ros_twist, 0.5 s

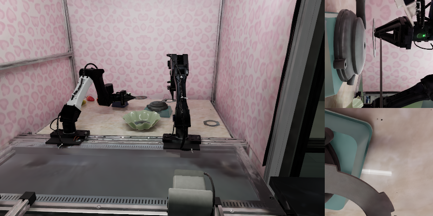R 405 -253 115, -5 -3 -100, 18 -98 2, 19. L 409 36 113, 1 -100 2, 3 2 100, 2. Camera -998 -292 536, 94 8 -33, 9 -100 0

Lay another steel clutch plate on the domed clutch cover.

right_twist: {linear: {x: -0.001, y: 0.106, z: -0.020}, angular: {x: 0.00, y: -0.02, z: -0.20}}
right_gripper: {position: 0.008}
left_twist: {linear: {x: 0.000, y: 0.000, z: 0.000}, angular: {x: 0.00, y: 0.00, z: 0.00}}
left_gripper: {position: 0.000}
